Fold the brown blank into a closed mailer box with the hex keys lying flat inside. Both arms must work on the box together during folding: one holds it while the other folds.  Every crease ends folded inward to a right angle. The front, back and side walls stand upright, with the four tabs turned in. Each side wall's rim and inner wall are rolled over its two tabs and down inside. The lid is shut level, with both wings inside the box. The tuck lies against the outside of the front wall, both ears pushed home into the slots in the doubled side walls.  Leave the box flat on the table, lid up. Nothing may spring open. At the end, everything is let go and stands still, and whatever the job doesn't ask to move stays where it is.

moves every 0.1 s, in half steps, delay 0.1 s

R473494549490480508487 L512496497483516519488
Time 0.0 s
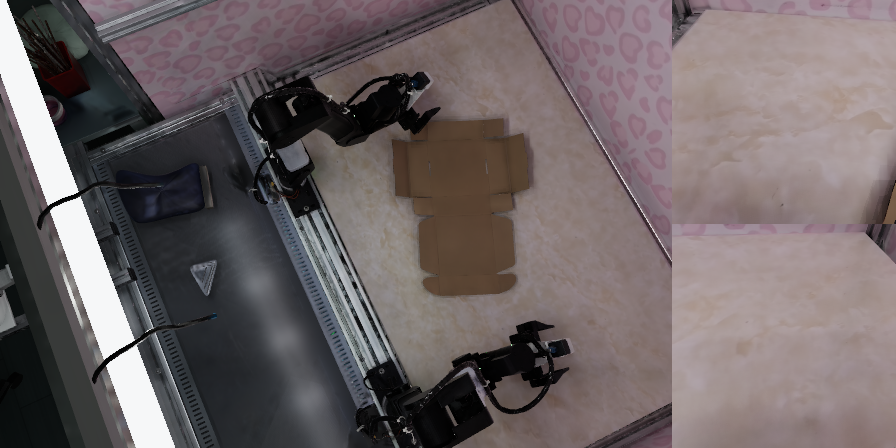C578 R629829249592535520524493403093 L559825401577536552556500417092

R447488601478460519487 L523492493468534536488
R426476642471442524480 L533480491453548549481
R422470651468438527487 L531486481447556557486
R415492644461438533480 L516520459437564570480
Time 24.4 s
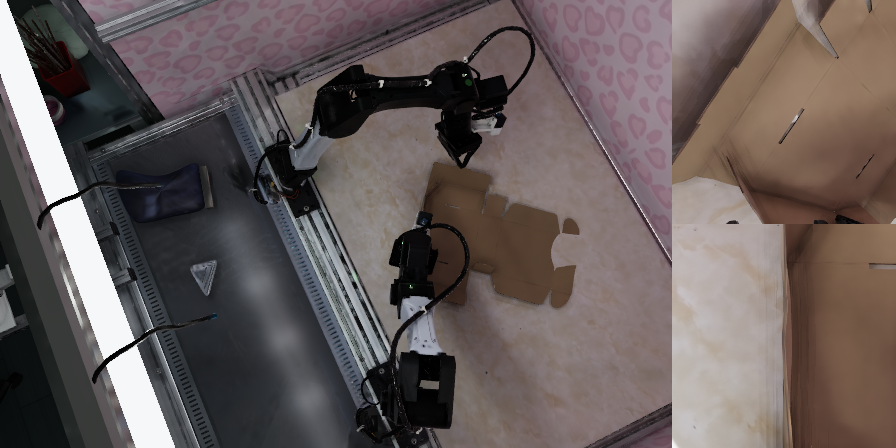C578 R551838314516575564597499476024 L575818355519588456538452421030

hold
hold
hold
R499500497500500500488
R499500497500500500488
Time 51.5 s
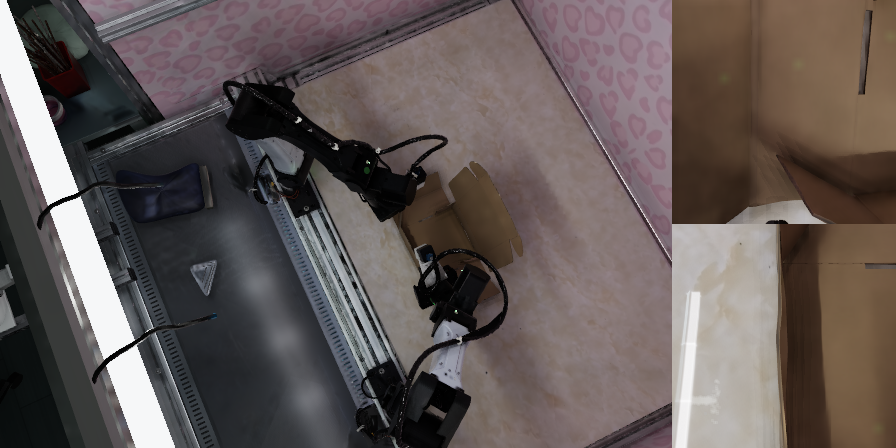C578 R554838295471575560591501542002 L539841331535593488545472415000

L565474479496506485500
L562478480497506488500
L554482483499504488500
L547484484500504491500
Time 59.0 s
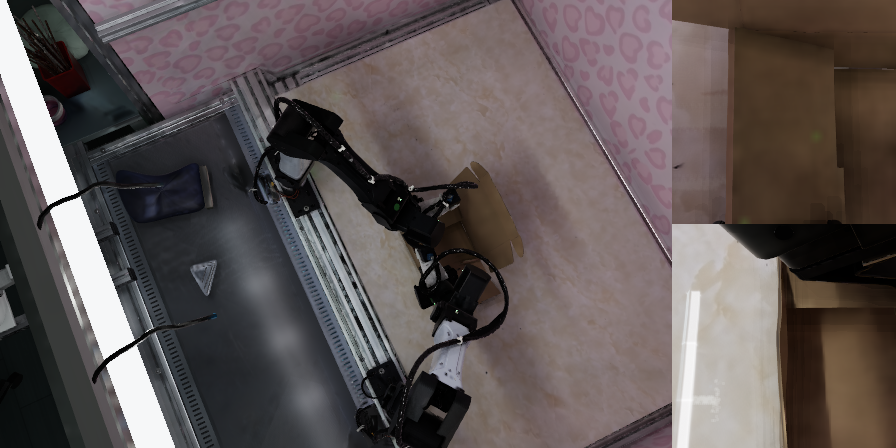C578 R554838295472575560591501541002 L560837323552584517541493409040

L492516527519496506484
L492510527517496506484
L492506527516496503480
L495506520510496502487
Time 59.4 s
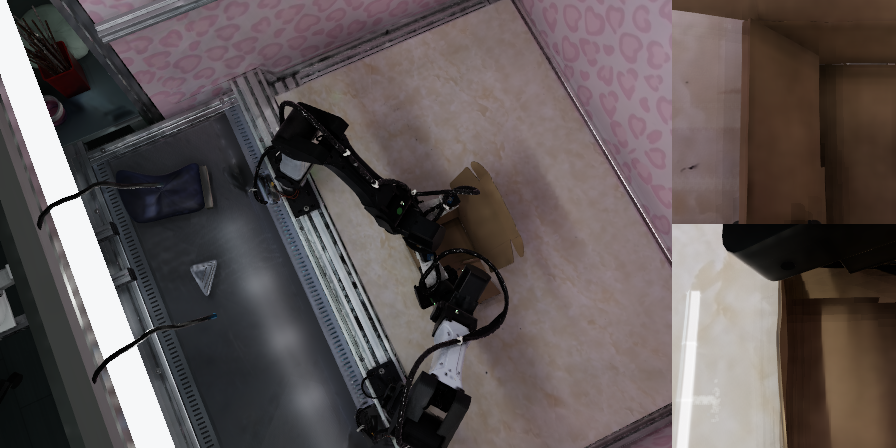C578 R554838295472575560591501541002 L559839325549584522542499409020

L497506516508498501487
L500504509504498500493
L502504505503498499490
L504504502503500499492
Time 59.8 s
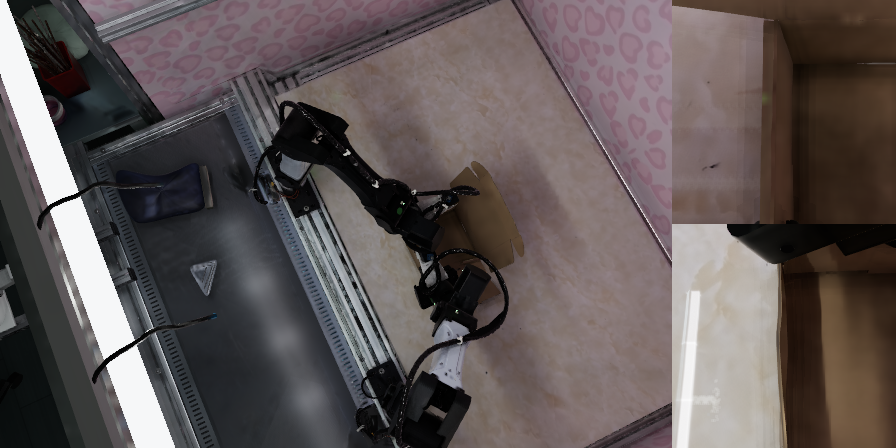C578 R554838295472575560591501541002 L558839327548584525543502410006

L504504502501500498495
L504504502
L504504502
L504504502
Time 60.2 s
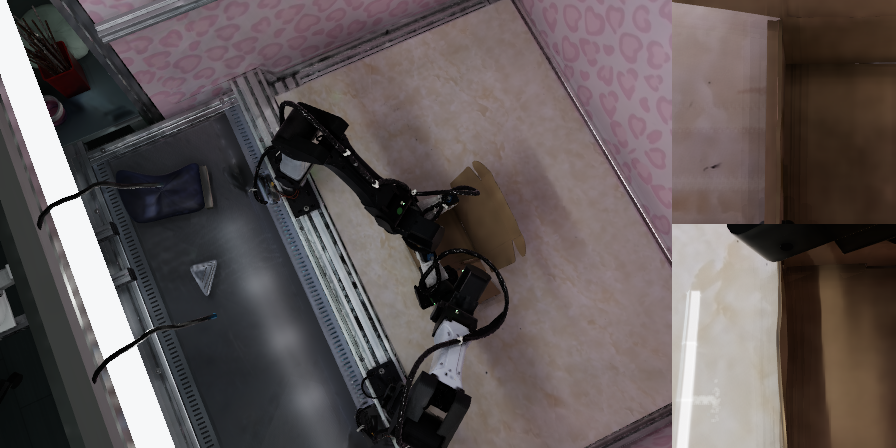C578 R554838295472575560591501541002 L558839327548584525543502410005

L504504502
L504504502
L504504502
L502504501
R497500501500500500516 L502502501
R497500501500500500516 L502498501
R506492483500500500516 L500496500502498501496
R514484465498500499505 L497496503
R522456442 L494496504
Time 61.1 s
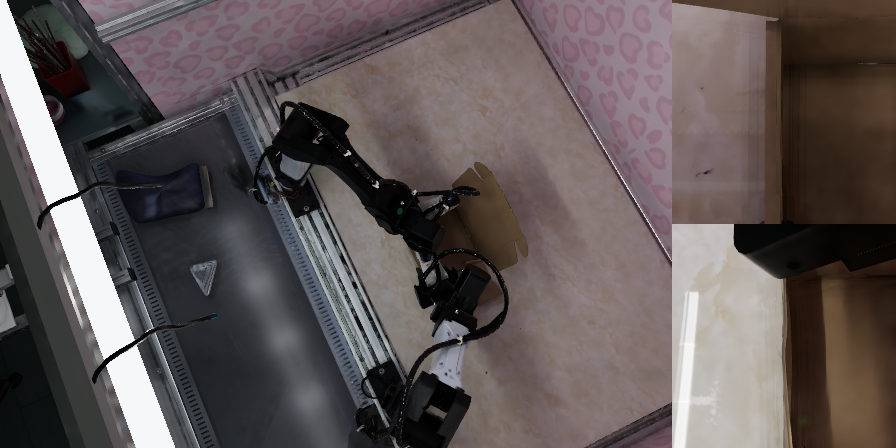C578 R555838295472575560591500542021 L559839326550583524543501410005

R525432426 L493496506
R526426439502512505500 L491496505
R524432458502526510500 L491496505
R524458487505550518495 L491496505
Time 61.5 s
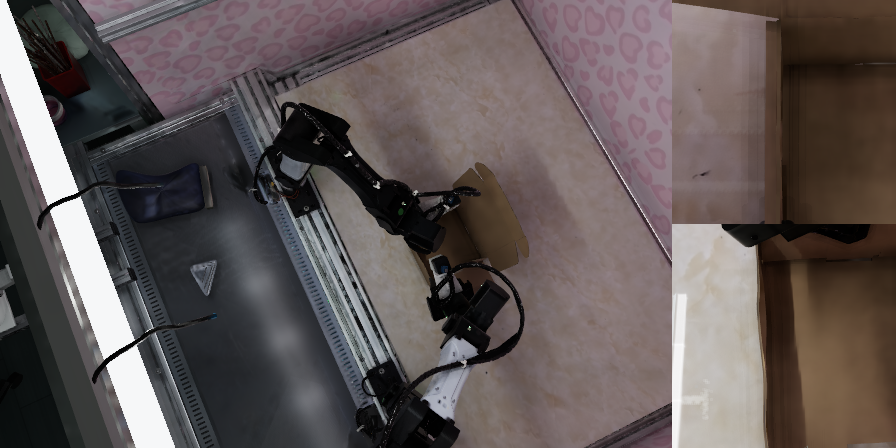C578 R562827287478573565594497535021 L559839326550583524543501410005

R530474511507570523495 L493496506
R544486529511588525494 L493496506
R555490538512600523500 L495498506
R567484546515608520495 L495498506
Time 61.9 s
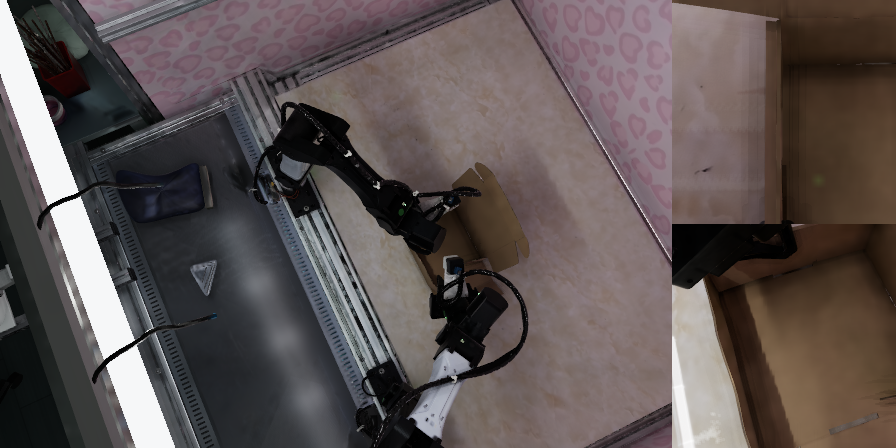C578 R564825290493569572600507503014 L559838326549584525543502410005

R577476548519614517500 L495498506
R584472547522618514500 L496498505
R588478542522620514500 L498498504
R593476538522620514500
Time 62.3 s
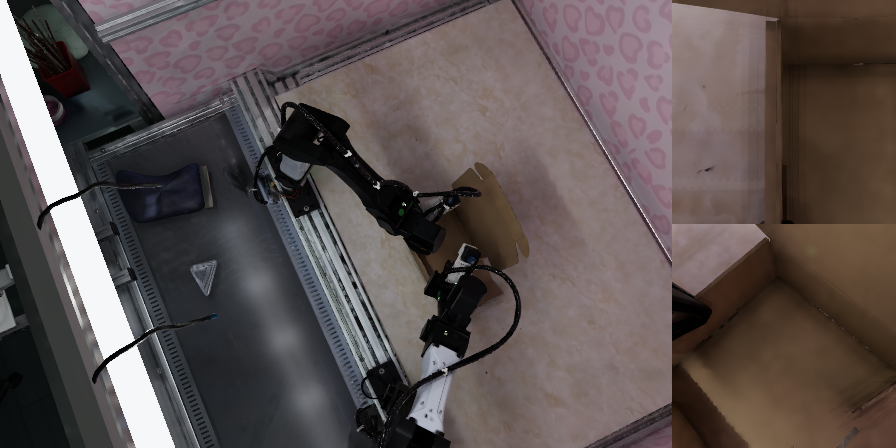C578 R570825298522567571589516458011 L559838326549584525543502410005

R596462539525622512500
R600452541528614506490
R598456536526604505490
R604472523519576502500
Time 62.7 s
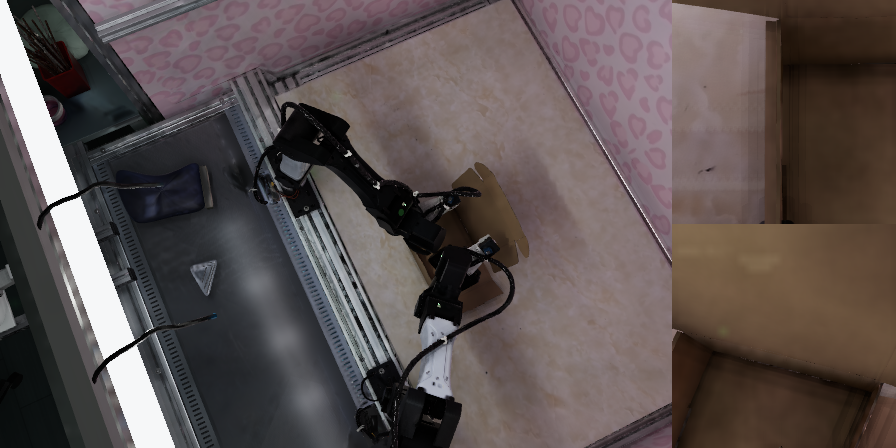C578 R580822307549565558557526422000 L559838326549584526543502410005

R606484518512550499500
R596492511504530495500
R591490513503520493500
R546484501503512493500
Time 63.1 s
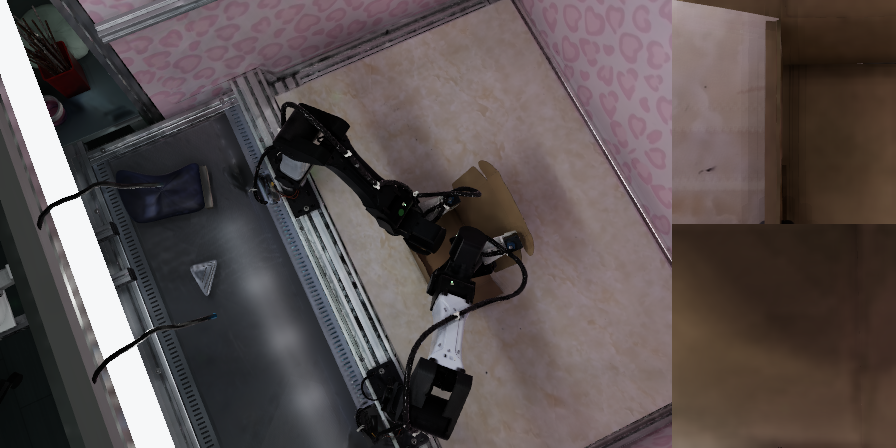C578 R593823311558564550542529414000 L559838326549584526543503410005

R511480485505506494500
R465478456502504495514
R434476428499504497506
R414476413481498518514
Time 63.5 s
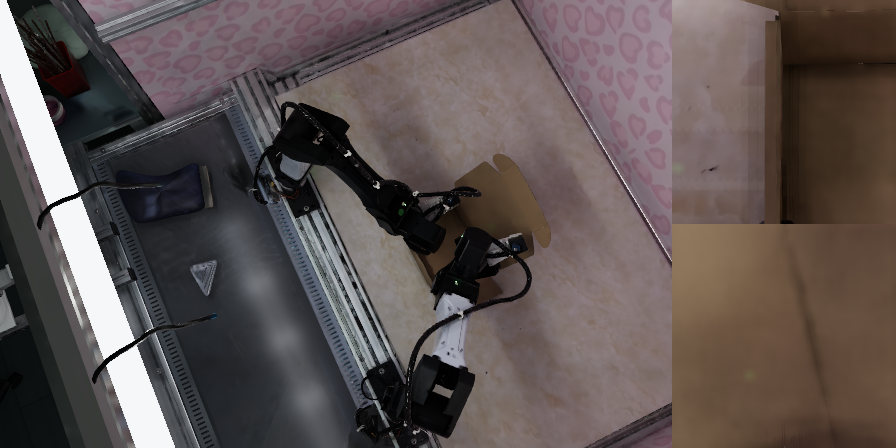C578 R589822307557565551543530415008 L559838326548584526543503410005

R418484405460496539509
R426504402446494550521
R422518401437490557513
R441526412450494543507
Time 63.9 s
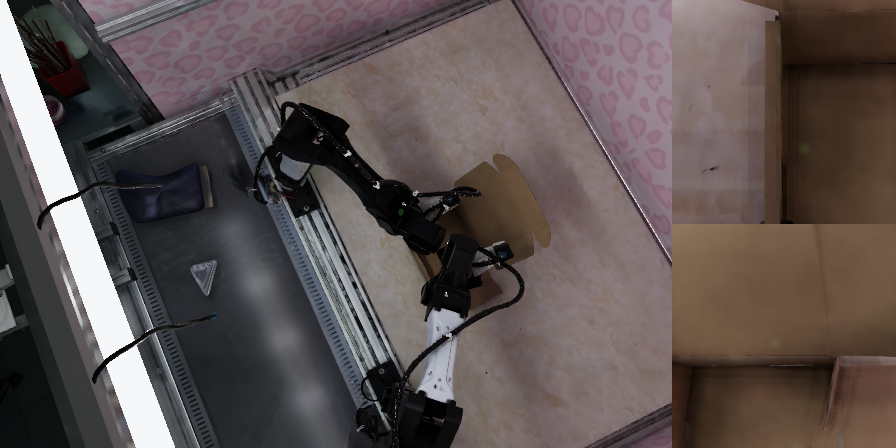C578 R577818299540581543544525414030 L559838327548584526543503410005

R463522431464498525500
R483520450476502513500
R497510468487504505500
R504502477491506500500
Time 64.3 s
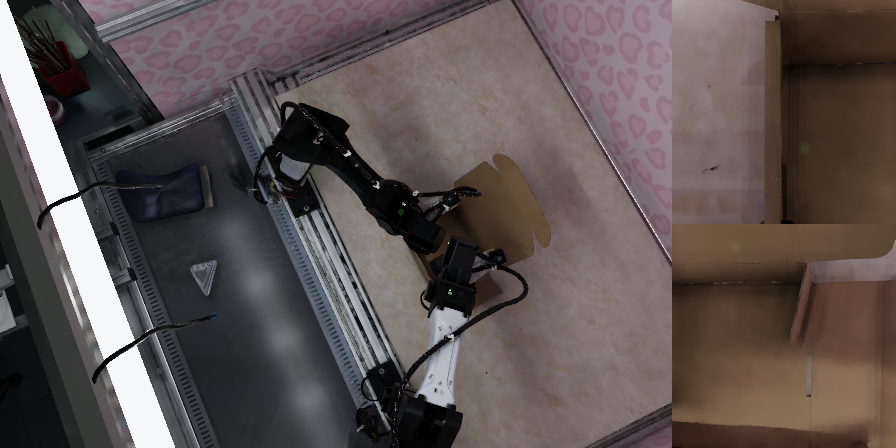C578 R571821292528590533544519412030 L558838327548584526543503410005

R507500484494506499500
R508498486496506498500
R510496493
R508494497
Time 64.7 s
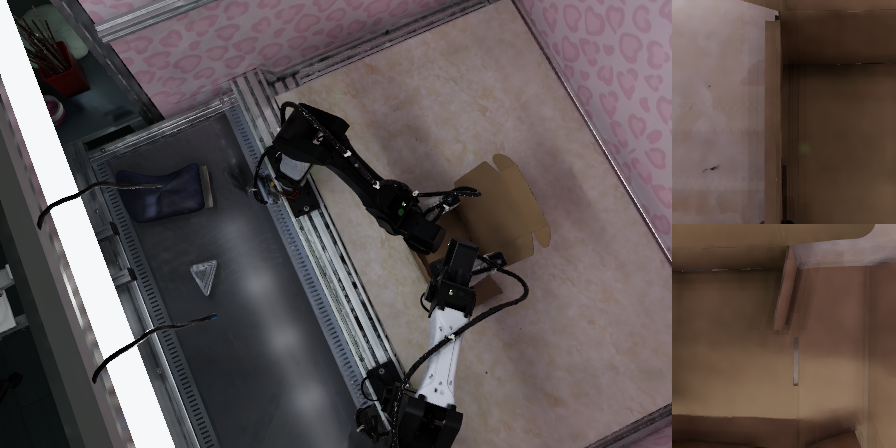C578 R571821290528591530542517411030 L558838327548584526543503410005

R507494499
R506494501
R505494502
R504494502
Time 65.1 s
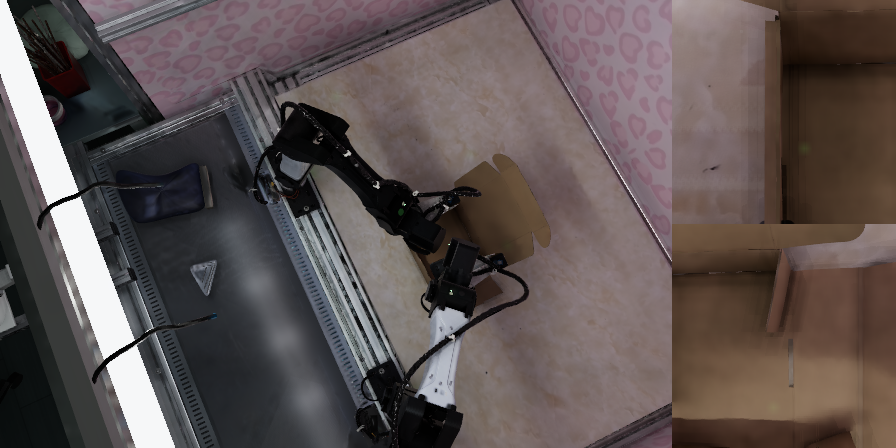C578 R572821290529591530542516410030 L558838327548584526543503410005

R502496501
hold
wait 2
R521524521488496492500
R543552541475494487500
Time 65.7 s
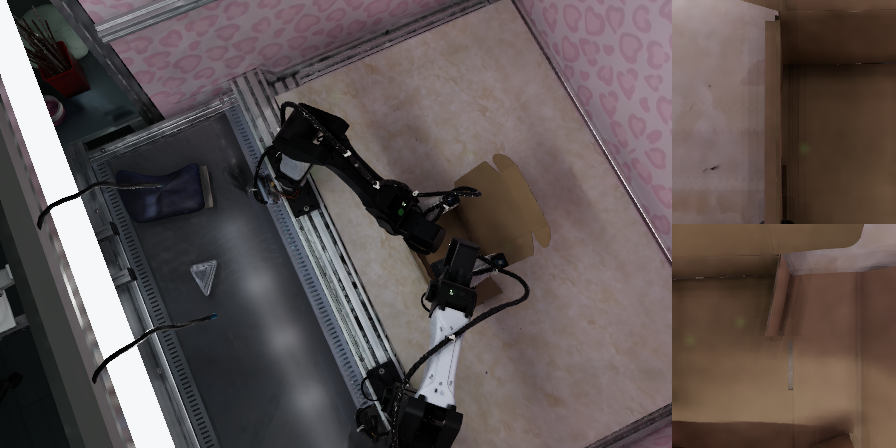C578 R573821290530591529541516410030 L558838327548584526543503410005

R556574550472492485500
R557586544473492488500
R550574529484492491500
R546562530495494491500
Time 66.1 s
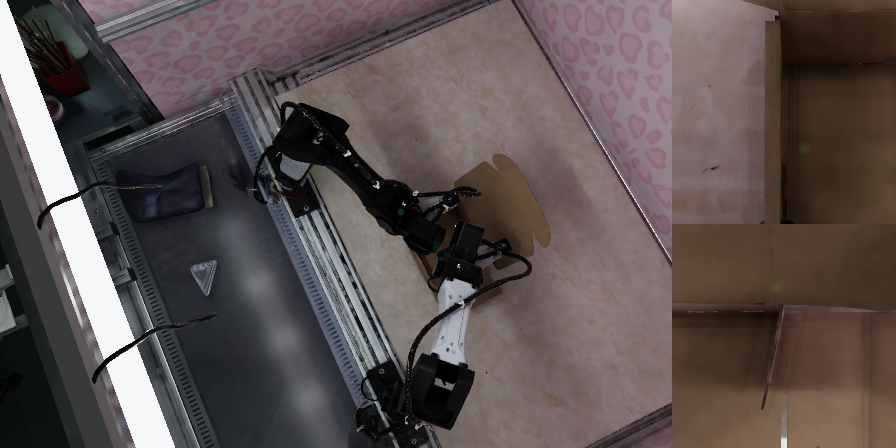C578 R581833297534593517543500410030 L558838327548584526543503410005

R534544522499494493489
R523534513500494496489
R510528502496494498484
R504526495496494500489
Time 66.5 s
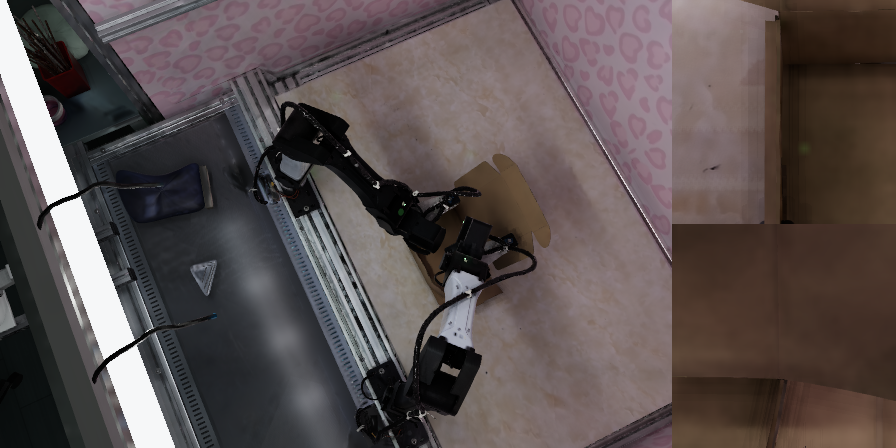C578 R586835300537591519543502410014 L558838327548584526543503410005

R500528491493494501486
R496530489492496503492
R494530489492496503506
R492532488492496503506
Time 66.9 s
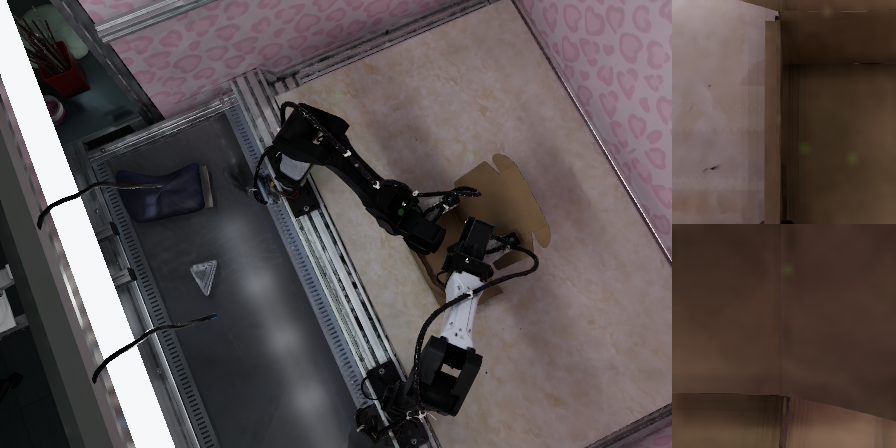C578 R586835300537591520544502410000 L558838327548584526543503410005

R492532488492496503514
R491528485489496504512
R478506477489498506508
R465476471491498505500
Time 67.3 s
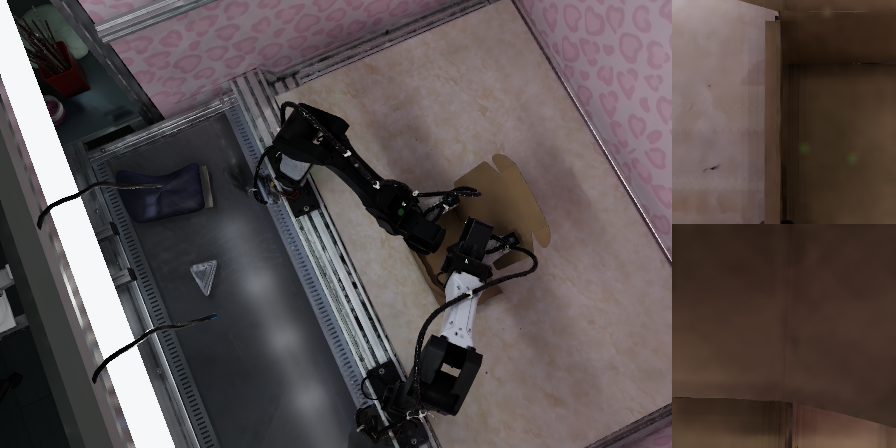C578 R586837299537591519545500411014 L558838327548584526543503410005

R445454457502500510500
R427438443514500513500
R401450418532502526492
R383470400544504538492
